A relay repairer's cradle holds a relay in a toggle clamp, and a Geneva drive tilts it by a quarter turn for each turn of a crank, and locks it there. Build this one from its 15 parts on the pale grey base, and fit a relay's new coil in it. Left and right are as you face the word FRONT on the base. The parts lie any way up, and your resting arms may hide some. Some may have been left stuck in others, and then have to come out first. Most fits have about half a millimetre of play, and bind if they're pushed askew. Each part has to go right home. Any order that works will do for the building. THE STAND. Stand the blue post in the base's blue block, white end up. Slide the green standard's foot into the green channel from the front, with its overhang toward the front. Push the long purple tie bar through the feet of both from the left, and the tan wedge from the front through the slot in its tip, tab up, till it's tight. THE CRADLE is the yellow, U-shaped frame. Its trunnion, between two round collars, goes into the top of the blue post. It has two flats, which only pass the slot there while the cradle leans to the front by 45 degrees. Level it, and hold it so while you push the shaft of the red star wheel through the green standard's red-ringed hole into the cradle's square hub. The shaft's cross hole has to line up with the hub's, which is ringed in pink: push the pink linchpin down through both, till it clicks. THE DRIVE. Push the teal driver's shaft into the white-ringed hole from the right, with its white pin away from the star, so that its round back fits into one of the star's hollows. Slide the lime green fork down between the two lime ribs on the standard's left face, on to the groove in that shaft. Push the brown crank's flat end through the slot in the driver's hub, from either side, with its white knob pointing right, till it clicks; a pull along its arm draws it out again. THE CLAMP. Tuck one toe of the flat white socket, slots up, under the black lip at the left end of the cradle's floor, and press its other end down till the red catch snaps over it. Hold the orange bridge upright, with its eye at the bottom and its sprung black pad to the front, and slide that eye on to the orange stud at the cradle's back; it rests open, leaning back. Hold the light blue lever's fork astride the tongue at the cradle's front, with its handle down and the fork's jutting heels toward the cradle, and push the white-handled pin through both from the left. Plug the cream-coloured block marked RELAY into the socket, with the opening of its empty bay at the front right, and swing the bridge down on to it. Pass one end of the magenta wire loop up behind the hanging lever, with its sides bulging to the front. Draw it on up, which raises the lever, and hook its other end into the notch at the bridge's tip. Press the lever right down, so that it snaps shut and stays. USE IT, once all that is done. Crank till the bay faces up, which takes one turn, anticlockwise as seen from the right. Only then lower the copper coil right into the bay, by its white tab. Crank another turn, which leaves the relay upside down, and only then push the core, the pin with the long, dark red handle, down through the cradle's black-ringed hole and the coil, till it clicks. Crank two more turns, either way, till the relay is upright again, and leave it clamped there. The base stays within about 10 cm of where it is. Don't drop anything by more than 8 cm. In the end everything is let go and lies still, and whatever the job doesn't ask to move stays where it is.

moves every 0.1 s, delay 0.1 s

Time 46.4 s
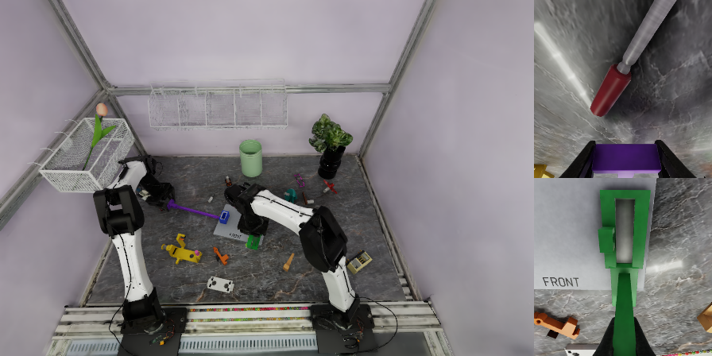C551 R488703344499600501597502476014 L391716385525597492524502597050

R502502498
R502502497
R502502498
R502502498
R502502498
R502502498
R502502498
R501501502500500500490
R500501506502500500490
R500501507
R500501509
R501501512
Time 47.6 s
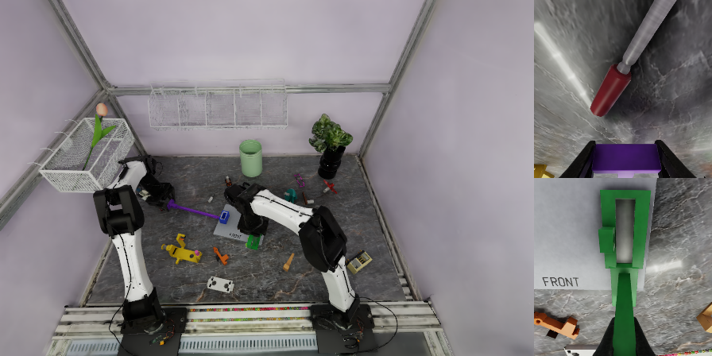C551 R488703344499600501597501476014 L391716385525597492524502597050

R501502512503501500490
R502502513503501500490
R502502510503501500490
R503502507501501500490
